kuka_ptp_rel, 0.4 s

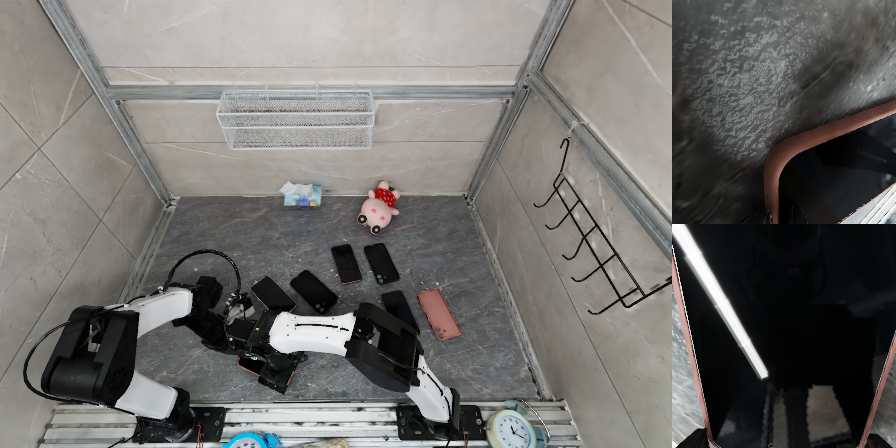R joints 73 121 89 -61 -1 5, 113 63 24, -4 -4 -100, 92 -39 -2, 72. L joints -8 88 38 -50 32 17, 165 192 17, -23 -50 -83, -32 -77 55, 11. Camera -117 -57 888, 64 -1 -77, -1 -100 0

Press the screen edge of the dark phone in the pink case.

R: PTP_REL {A1 0.12, A2 -0.07, A3 0.01, A4 -0.07, A5 -0.01, A6 0.08}
R: GRIP(71.6)
L: PTP_REL {A1 -0.40, A2 -0.47, A3 -0.94, A4 1.61, A5 -1.52, A6 -0.49}
L: GRIP(0.0)
